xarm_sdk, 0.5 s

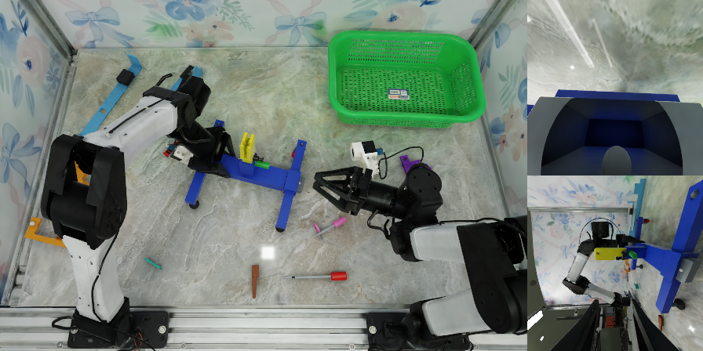R 275 -107 160, 31 95 -5, -2 -4 -100, 43. L 359 93 55, -15 -51 -85, 97 -25 -2, 46. Camera -2 0 844, 39 1 -92, 0 -100 -1
right.set_servo_cartesian([274.8, -107.0, 160.2, -92.7, 0.1, -18.1])
right.set_gripper_position(392)
left.set_servo_cartesian([359.3, 93.5, 55.2, -178.8, 31.9, 76.3])
left.set_gripper_position(422)

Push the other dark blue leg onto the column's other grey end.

right.set_servo_cartesian([274.8, -107.0, 160.2, -92.7, 0.0, -18.1])
right.set_gripper_position(393)
left.set_servo_cartesian([364.3, 84.1, 46.2, -179.9, 34.1, 75.7])
left.set_gripper_position(48)
